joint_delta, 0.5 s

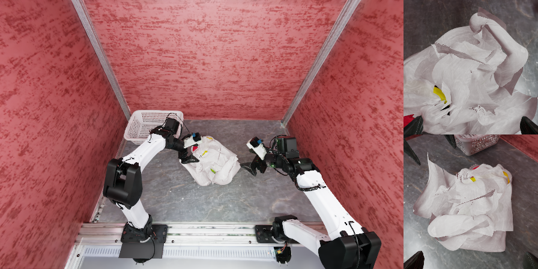R joints 8 62 55 -40 -37 -32, 273 -164 237, 46 66 -59, 82 -57 0, 91. L joints -16 98 78 -46 47 58, 332 76 188, 5 -77 -63, -100 -8 1, 90. Camera -125 56 883, 64 -1 -77, 0 -100 1

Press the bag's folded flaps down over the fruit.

R500500500500500500499 L538456506445547528501
